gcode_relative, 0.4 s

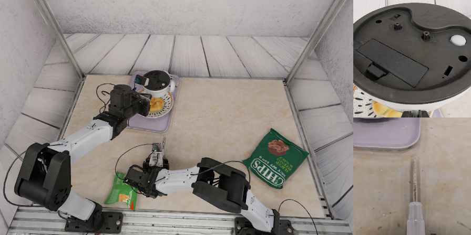R 253 90 32, 84 -3 -54, -4 -100 -1, 38. L 443 138 202, 81 -39 -43, -43 -90 1, 6. Camera -96 -1 867, 55 3 -83, 4 -100 0

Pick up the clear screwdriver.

T1 G91 G1 X0.5 Y-0.7 Z-10.3 A-0.3 B0.3 C0.2 S38.0
T2 G91 G1 X0.0 Y0.0 Z0.0 A0.0 B0.0 C0.0 S0.0
